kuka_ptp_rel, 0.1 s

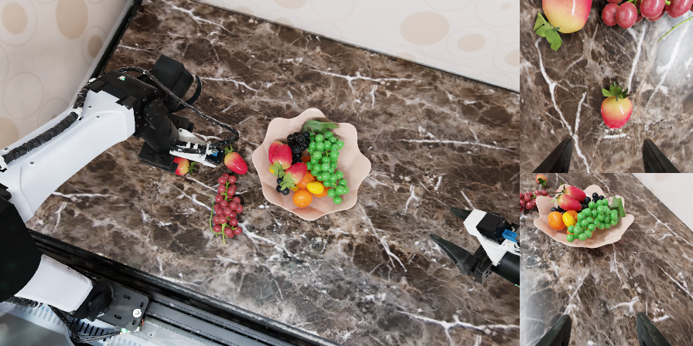R joints -20 94 62 -47 -57 -87, 340 -280 151, 39 75 -53, 92 -37 14, 58. L joints -7 103 74 -60 1 82, 326 256 85, 3 -3 -100, -100 -1 -3, 59. Camera 156 14 748, 27 9 -96, 33 -94 0

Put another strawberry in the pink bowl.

R: GRIP(57.3)
L: GRIP(59.9)
